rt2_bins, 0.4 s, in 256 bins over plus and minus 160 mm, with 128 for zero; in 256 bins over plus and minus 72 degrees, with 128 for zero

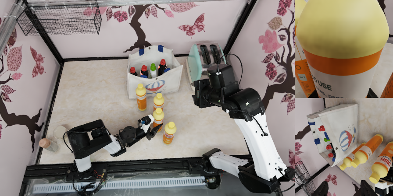R 236 -200 361, 63 28 -72, -74 -4 -67, 46. L 211 -59 112, 56 -82 -10, -83 -56 0, 46. Camera -136 -8 962, 50 -1 -87, -4 -100 -2

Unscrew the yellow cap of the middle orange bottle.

0 128 128 128 128 128 128 122 129 126 156 124 126 128 249
